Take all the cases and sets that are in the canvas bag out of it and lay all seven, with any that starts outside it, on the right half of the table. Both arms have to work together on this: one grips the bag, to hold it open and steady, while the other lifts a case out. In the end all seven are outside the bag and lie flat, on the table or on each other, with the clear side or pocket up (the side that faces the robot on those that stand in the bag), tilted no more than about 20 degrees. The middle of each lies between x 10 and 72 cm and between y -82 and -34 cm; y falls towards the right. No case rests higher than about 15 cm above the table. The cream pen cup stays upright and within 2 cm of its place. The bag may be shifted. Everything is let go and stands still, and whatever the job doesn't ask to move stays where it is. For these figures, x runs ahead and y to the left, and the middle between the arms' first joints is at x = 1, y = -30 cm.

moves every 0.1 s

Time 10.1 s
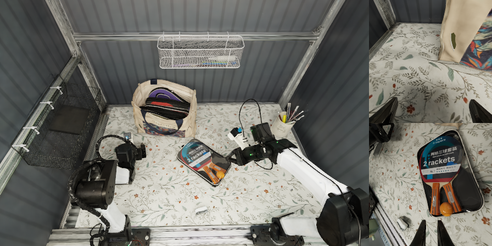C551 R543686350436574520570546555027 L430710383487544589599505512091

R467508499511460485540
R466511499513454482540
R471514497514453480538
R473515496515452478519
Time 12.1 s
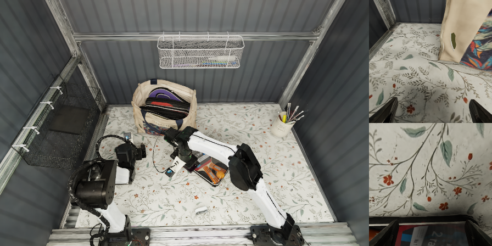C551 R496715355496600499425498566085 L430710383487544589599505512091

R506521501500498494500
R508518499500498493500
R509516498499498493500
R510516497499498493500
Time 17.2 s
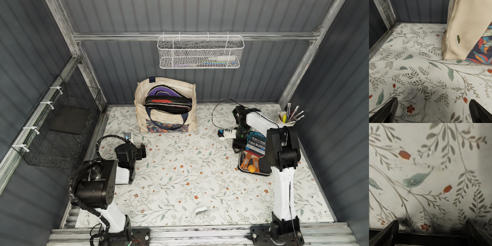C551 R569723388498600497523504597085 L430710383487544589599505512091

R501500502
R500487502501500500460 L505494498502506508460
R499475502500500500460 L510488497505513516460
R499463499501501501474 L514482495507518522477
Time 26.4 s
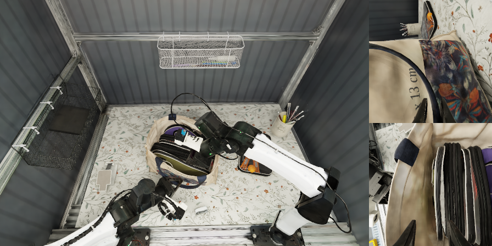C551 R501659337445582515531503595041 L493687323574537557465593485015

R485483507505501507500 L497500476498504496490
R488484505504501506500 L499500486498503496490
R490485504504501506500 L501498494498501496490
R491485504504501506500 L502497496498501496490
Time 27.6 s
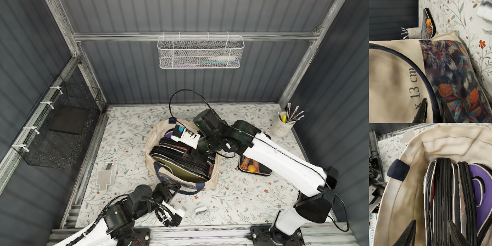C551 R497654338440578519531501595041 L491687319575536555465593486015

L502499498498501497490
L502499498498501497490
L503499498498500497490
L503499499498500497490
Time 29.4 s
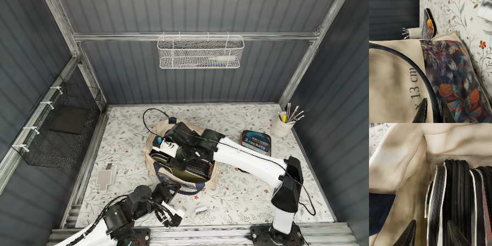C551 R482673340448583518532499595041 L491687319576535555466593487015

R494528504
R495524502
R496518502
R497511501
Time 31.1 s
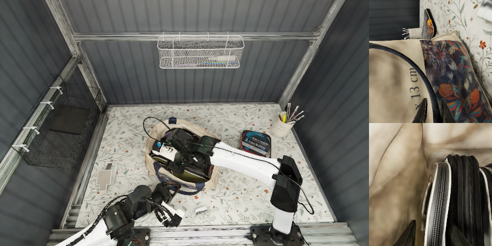C551 R480681341447583520532498595029 L491687319576535555466593487015

R501500500499500500460
R502501498499500499482
R503501499499500498489
R504501499500500499489
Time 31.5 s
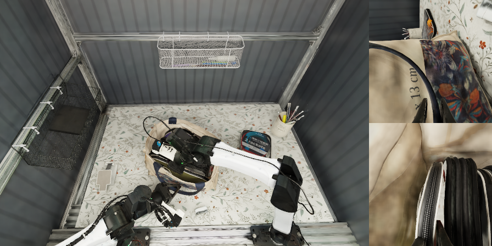C551 R480680342446582520533499594012 L491687319576535555466593487015

R504501499500499499489
R509491497501499504490
R514482495503499509490
R522471492504499514490
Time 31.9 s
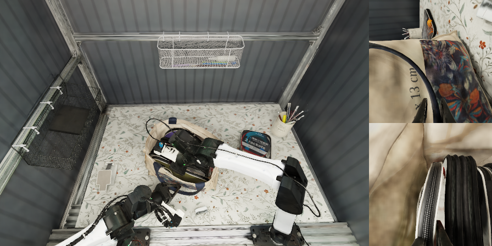C551 R481679340443579521532498595012 L491687319576535554466593487015

R525460489505499517490
R530454490505499519490
R535454489505499518490
R537452490505499519490
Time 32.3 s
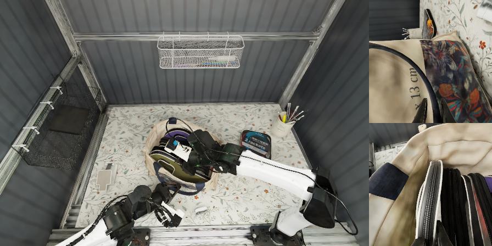C551 R488667338427563526532498595012 L491687319576535554466593487015

R536450490505500519490
R529445492505500518490
R521439493504499517490
R512432495503499512490
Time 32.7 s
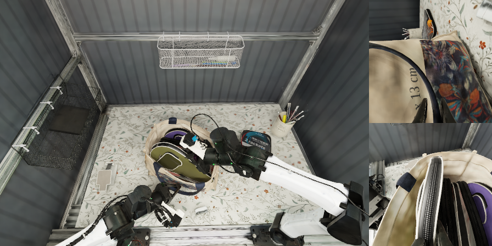C551 R497654336419551529532498595012 L491687319576535554466593487015

R506423497502499509490
R504411502502499507490
R506409505501499506490
R509416503499499504490
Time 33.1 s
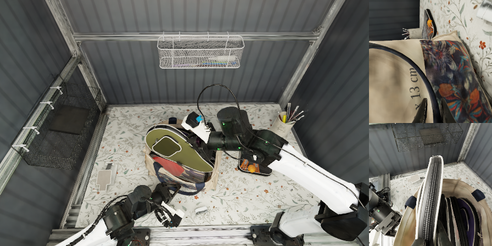C551 R497628338416545530533498594012 L491687319576535554466593487015

R508424501
R506431496498498502490
R506434494498498504490
R524450505494503509490
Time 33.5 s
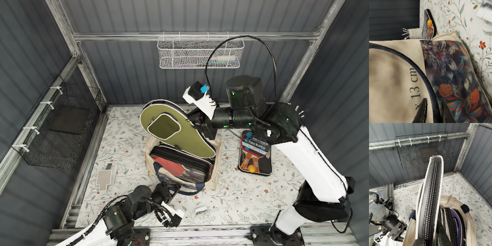C551 R497604340414541531533499594012 L491687319576535554466593487015

R541465517490509515490
R557480529484514517490
R560474529484516522490
R558459525488516528490
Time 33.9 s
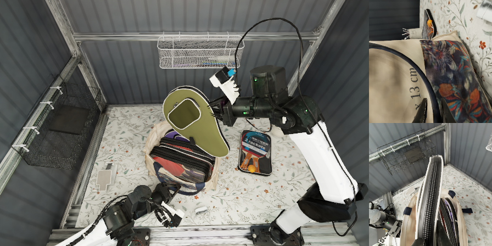C551 R516606352418542540552521583012 L491687319576535554466593487015

R555455520490515530490
R552455517491515530490
R550458516492515529490
R547462514491515528490
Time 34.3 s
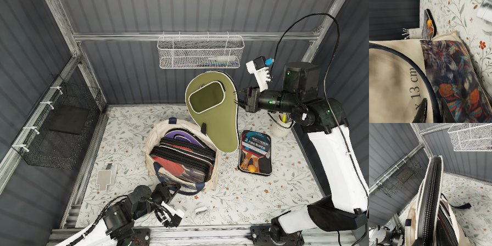C551 R535603362422532554562547563012 L491687319576535554466593487015

R545465513491515527490
R542467512492515526490
R540470511492515525490
R537485511492516524490
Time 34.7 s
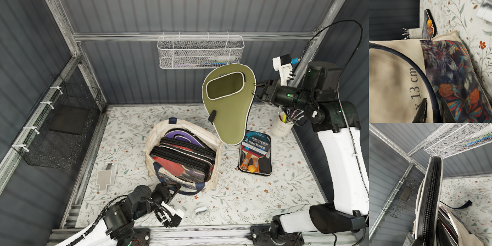C551 R551603370429526565561570537012 L491687319576535554466593487015

R535498512492516524490
R532518516492517523490
R529525522494518522490
R524530533496518521490
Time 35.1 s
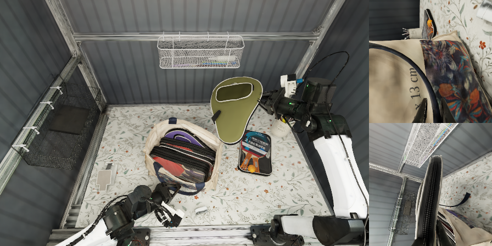C551 R561621375438530572549587506012 L491687319576535554466593487015

R521529543499519519490
R518527552501519517490
R516527558502519516490
R513530564502519515490
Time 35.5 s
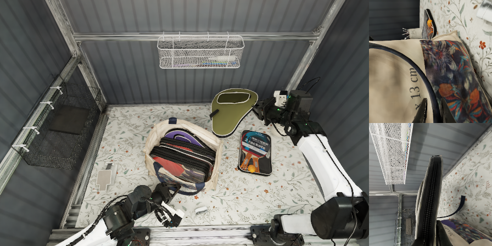C551 R566643389447534578535592483012 L491687319576535554466593487015

R512531565502518514490
R509531564503518514490
R506530561503518514490
R504535555505515512490
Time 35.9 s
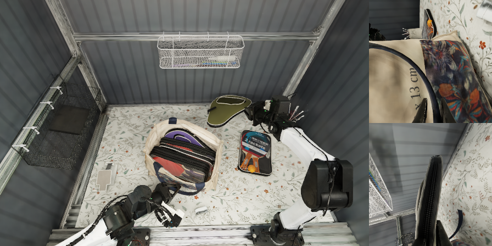C551 R568667407457540581520592466012 L491687319576535554466593487015

R503538551508512510490
R502540544511508506490
R500540540513505504490
R499533532516503502490
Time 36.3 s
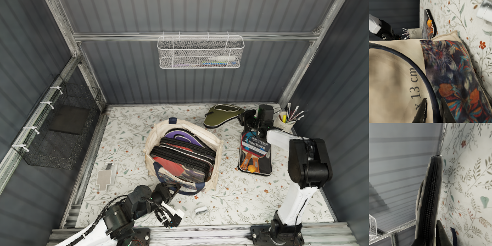C551 R568693417461543581512590458012 L491687319576535554466593487015

R498529527517502502490
R498521520517501501490
R498516517517501501490
R499509513515501500490
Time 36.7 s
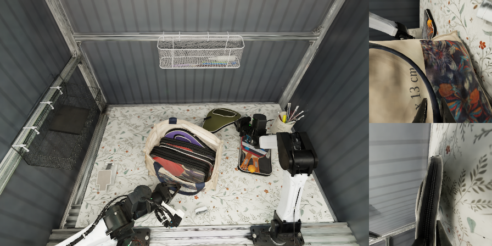C551 R568707421461537585511593465012 L491687319576535554466593487015

R500513509511501500490
R500511505507501500490
R501510503504501499490
R501508502
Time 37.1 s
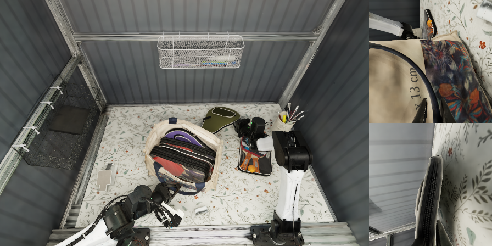C551 R568710423461530587511595471012 L491687319576535554466593487015

R501507501
R501506501
R501506500
R501506500
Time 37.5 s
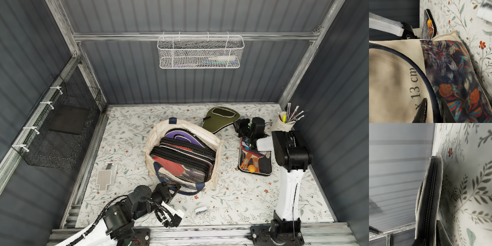C551 R567710423461530587511595472012 L491687319576535554466593487015

R502506500
R501506500
R502506500
R502505500
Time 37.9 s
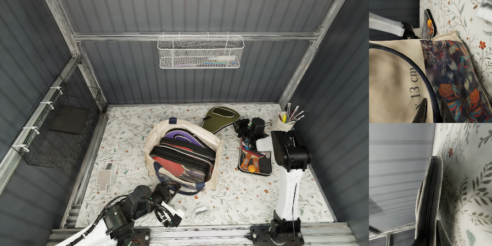C551 R567710423461529587511596473012 L491687319576535554466593487015

R502505500
R502505499
R502504499
R502504499
R502504499
R502504499
R502504499
R502504499
R501504499
R502504499
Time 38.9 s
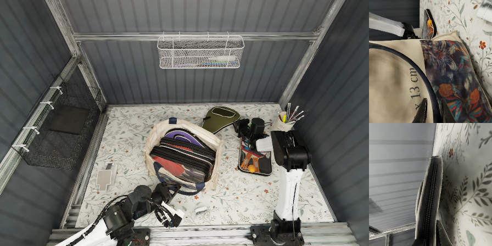C551 R567710423461529588511596474012 L491687319576535554466593487015

R501504500496501499540
R501504501493501498540
R499501502489500496527
R498499502485499494500
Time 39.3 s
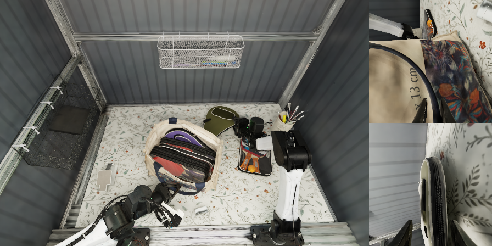C551 R568713423464537585514593465049 L491687319576535554466593487015

R501500494480499492500
R504498486477499491500
R508494476480499492500
R510490469483499494500
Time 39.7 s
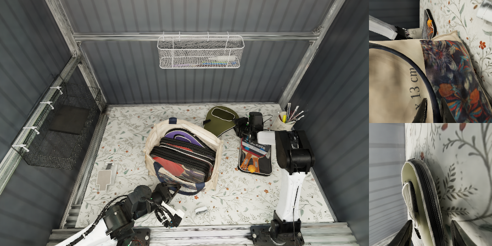C551 R570716419469559575523581446049 L491687319576535554466593487015

R511478468490497496500
R510467469497495498500
R508451480505488495500
R504437492511481492500
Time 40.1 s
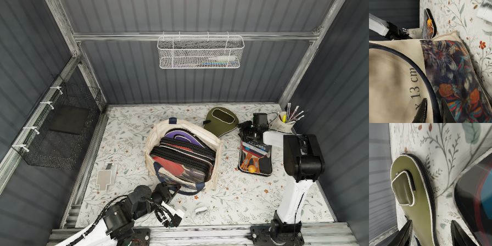C551 R573713408471569566531572438049 L491687319576535554466593487015

R497426501517474490500
R490415505521469489500
R483407501525466489500
R478405494527464488500
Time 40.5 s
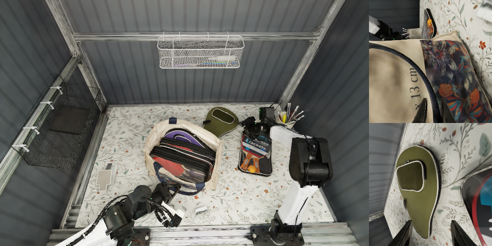C551 R574703405465571561555569452049 L491687319576535554466593487015

R473409482527463488500
R470413474526463489500
R468417468526464489500
R466418463526464489500
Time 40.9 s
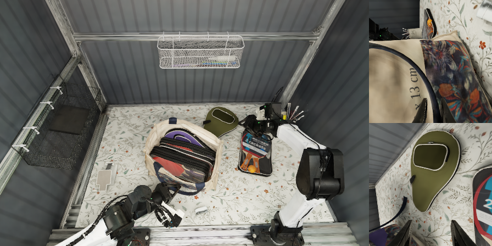C551 R570688395457570557575562480049 L491687319576535554466593487015

R462421460526463489500
R462424457525463490500
R463427457524464490500
R465426457524464490500
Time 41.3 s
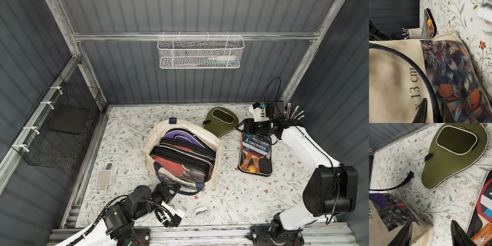C551 R562676381451572549586550512049 L491687319576535554466593487015

R464424457525464491500
R464425455525464491500
R460432459524465492500
R457438463523466492500
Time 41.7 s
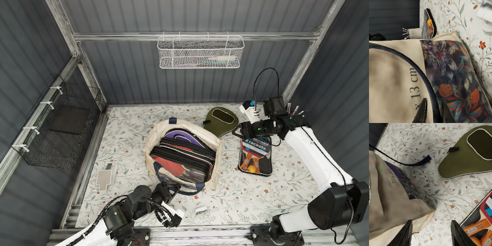C551 R552663369446574540582534547049 L491687319576535554466593487015

R452448472522468492500
R449454480522470492500
R442463492521471492500
R437472502520473492500
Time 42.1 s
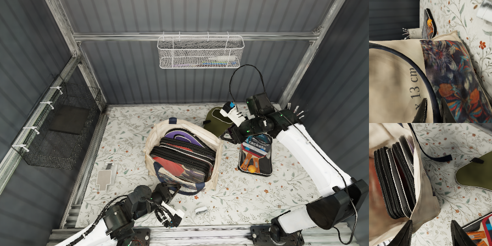C551 R536657362446578531565516574049 L491687319576535554466593487015

R430481511519474493500
R427483516519475494500
R433480517518479498500
R442477517517482500500
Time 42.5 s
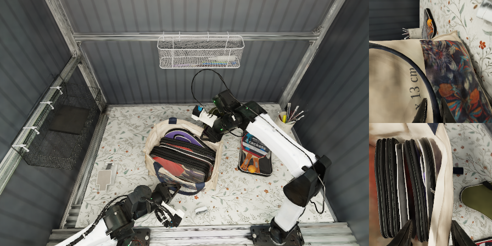C551 R516662366453584526546499589049 L491687319576535555466593487015

R454474510514485504500
R457473504511486506500
R463473499508488508500
R464474497507489511500
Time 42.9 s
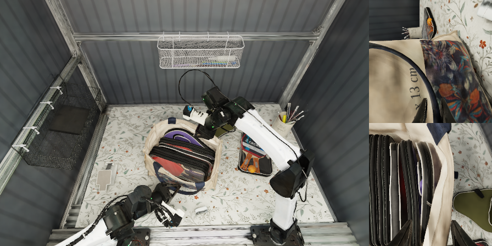C551 R512662370459587528539489591050 L491687319575535555466593486015

R466474496506490513500
R467474496505491514500 L501500498
R467474496504491515500 L501500498
R467474496504491515500 L501500498
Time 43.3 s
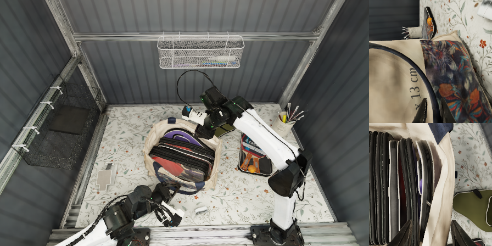C551 R512662370460587528538488592050 L491687319575535555467593486015

R467474495504492516500 L501500499
R467474496504492516500 L501500498
R468474496504492516500 L502500498
R471476495503493515500 L502500498
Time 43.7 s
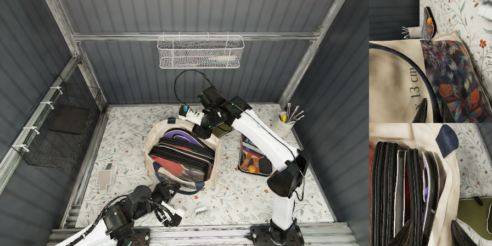C551 R505660368453584527533488594050 L491687319575535555467593486015

R483482499502496511500
R500488507502501506500
R506491508502502503500 L501500499
R508494506501503501500 L501500499
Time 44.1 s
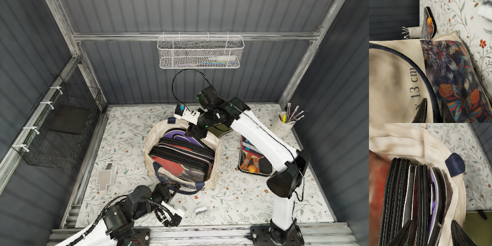C551 R501657368445580526530490595050 L491687319575535555467593486015

R507496503 L502500498
R505496500 L502500498
R504496499 L502500498
R503496498
R503497498
R503497498
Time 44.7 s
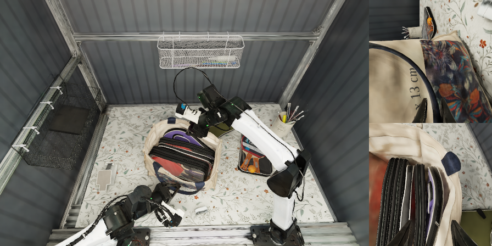C551 R502657369445579526531490595050 L491687319575535555467593486015

R503497499
R503498499
R502500499
hold
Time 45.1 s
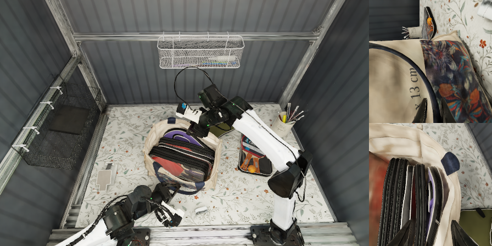C551 R502656369445579527531490594050 L491687319575535555466593486015

hold
hold
hold
hold
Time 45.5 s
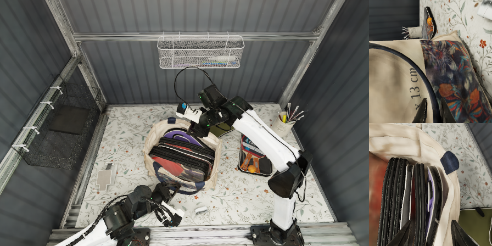C551 R503656369446580527532489594050 L491687319575535555467593486015

R491511506500500498483
R481521512499500496483
R479524515499500496492
R473539516497499494500
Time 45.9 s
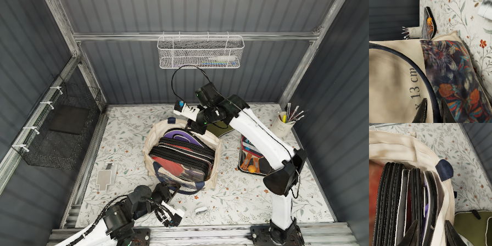C551 R499656372447579530532487594033 L491687319575535555467593486015

R474548514496499493500
R479539511497499494500
R483536508497500496500
R486532506
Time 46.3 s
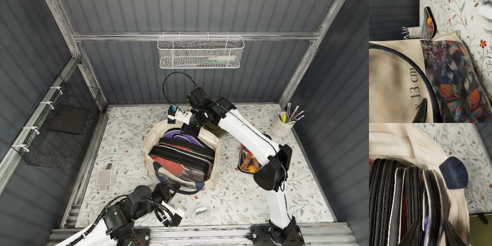C551 R495665374451583527532488594033 L491687319575535555467593486015

R488527505
R488532500500499498500
R488529496
R490527495
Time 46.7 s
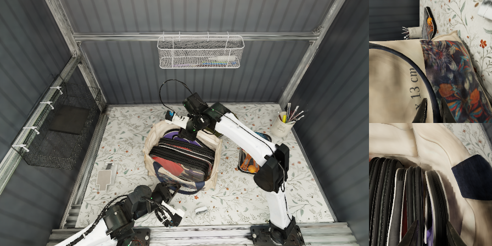C551 R492672373451583525530489595033 L491687319575535555467593486015

R495517499
R496512501502501500500
R497512499
R497515498502501499500
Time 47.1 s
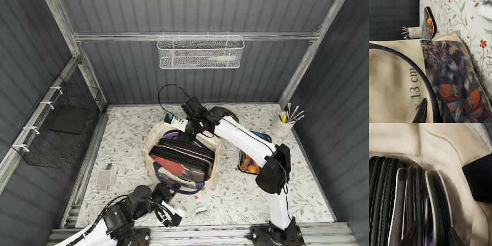C551 R491674372450582527530487594033 L491687319575535555467593486015

R497516496
R496517495501501499500
R497516495
R497514496
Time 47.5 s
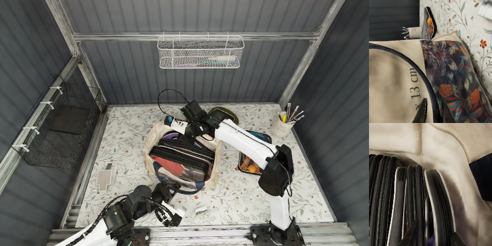C551 R491676371451582530532485594033 L491687319575535555467593486015

R497512496
R498511497
R498511497
R498511497
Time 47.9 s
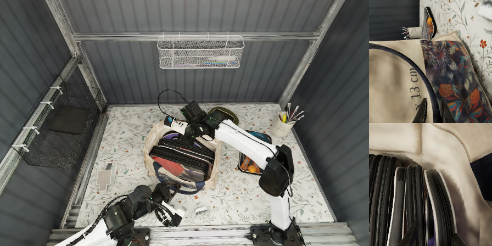C551 R491676371451582530532485594033 L491687319575535555466593486015

R498511497
R498510497
R499509497
R500507498
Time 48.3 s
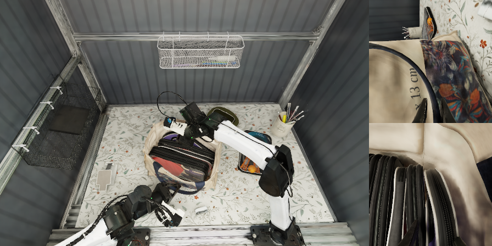C551 R490677371451582530532485594033 L491687319575535555466593486015

R500506498
R500505499
R501505499
R501504499
R501504499
R501504500
R500504500
R500504500
R501504500
R501504500
R500503500
R500503500
R500503500
R500503500
R500503500
R500503500
R500502501
